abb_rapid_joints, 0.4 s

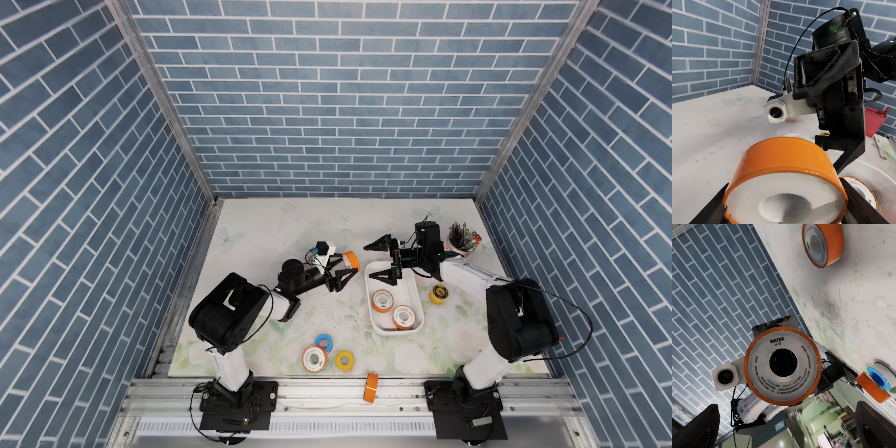R joints 15 96 56 -1 -69 78, 326 -62 172, 4 97 -25, -47 -21 -86, 92. L joints -30 104 33 70 34 -15, 329 5 158, 43 -90 -1, -87 -41 27, 70. Camera -115 50 901, 63 -1 -78, 0 -100 1
T_ROB_R: MoveAbsJ [14.8,96.3,55.8,-1.2,-68.5,78.4], vmax, fine, tool0;
T_ROB_R: g_MoveTo 92.5;
T_ROB_L: MoveAbsJ [-29.6,103.7,33.3,70.0,34.4,-15.3], vmax, fine, tool0;
T_ROB_L: g_MoveTo 70.5;

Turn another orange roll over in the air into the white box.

T_ROB_R: MoveAbsJ [14.8,96.3,55.8,-1.2,-68.5,78.2], vmax, fine, tool0;
T_ROB_R: g_MoveTo 92.8;
T_ROB_L: MoveAbsJ [-29.6,103.8,33.8,70.0,34.4,-15.3], vmax, fine, tool0;
T_ROB_L: g_MoveTo 30.2;
